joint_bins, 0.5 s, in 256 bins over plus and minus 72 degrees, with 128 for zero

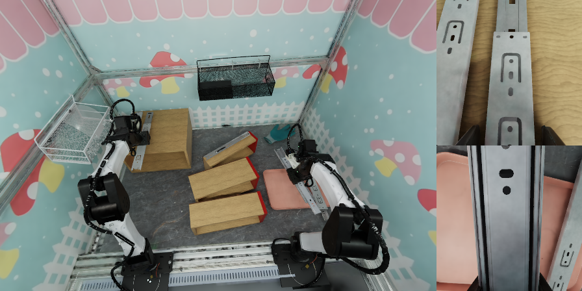R joints -8 78 60 -54 2 -22, 285 -358 121, 27 -10 -96, 19 -97 15, 41. L joints 9 108 94 -30 6 6, 525 369 191, 71 2 -71, 2 -100 -1, 54. Camera -104 2 863, 63 -2 -77, -6 -100 -3

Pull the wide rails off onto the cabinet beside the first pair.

170 113 128 143 151 102 0 130 107 118 121 134 126 150
